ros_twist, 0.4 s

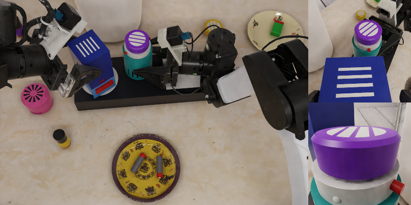R 412 14 93, 8 100 0, 100 -8 -1, 66. L 359 127 187, 46 -68 -58, -82 -57 2, 89. Camera 3 -2 745, 41 -2 -91, -1 -100 2

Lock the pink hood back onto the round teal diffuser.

right_twist: {linear: {x: 0.000, y: 0.000, z: 0.000}, angular: {x: 0.00, y: 0.00, z: 0.00}}
right_gripper: {position: 0.024}
left_twist: {linear: {x: 0.013, y: -0.018, z: -0.018}, angular: {x: 0.00, y: -0.01, z: 0.00}}
left_gripper: {position: 0.090}
